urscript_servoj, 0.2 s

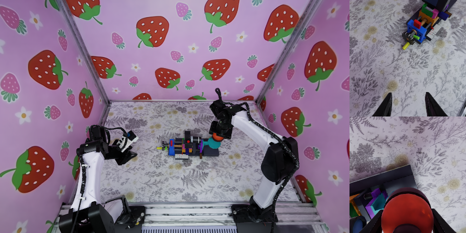R joints 24 104 91 -67 7 42, 354 -176 147, 20 -5 -98, -33 -95 -2, 62. L joints 17 63 54 -62 39 63, 240 269 183, 41 -53 -74, -79 -61 0, 44. Camera -123 66 883, 64 0 -77, -1 -100 0
servoj([0.4152, 1.8072, 1.5805, -1.1707, 0.1279, 0.7309]) # right
rq_move(83) # right
servoj([0.2984, 1.1058, 0.9345, -1.0790, 0.6722, 1.0992]) # left
rq_move(133) # left

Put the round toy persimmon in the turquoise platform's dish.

servoj([0.4670, 1.7442, 1.5280, -1.1353, 0.1476, 0.7970]) # right
rq_move(196) # right
rq_move(132) # left
